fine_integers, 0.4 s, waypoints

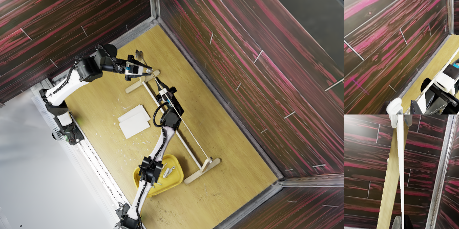R 486 152 319, 1 93 38, 98 -8 18, 1. L 455 160 464, 75 -60 -28, -66 -65 -38, 20. Camera 261 -276 1675, 13 19 -97, 82 -58 0
48587,15233,31863,-8508,-10304,-15415,136,45520,15988,46412,20564,-12322,17789,2024

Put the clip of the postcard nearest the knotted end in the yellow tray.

48689,15239,30972,-8493,-10307,-15381,0,44782,16373,49152,20963,-11478,18388,836
